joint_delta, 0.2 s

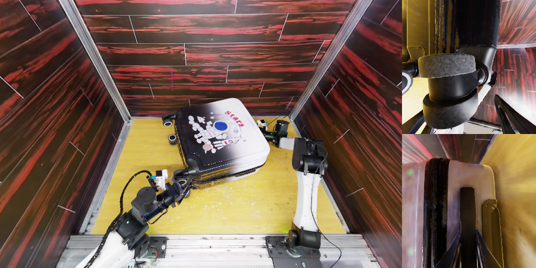R joints -9 147 97 18 -81 57, 545 -220 69, 28 96 -9, 0 -9 -100, 23. L joints -34 28 10 5 14 -82, 198 115 174, 63 -74 -23, 10 -21 97, 91. Camera -46 58 797, 63 0 -78, 0 -100 -1

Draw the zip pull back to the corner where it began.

R497496499485513509477 L321622580565221492492
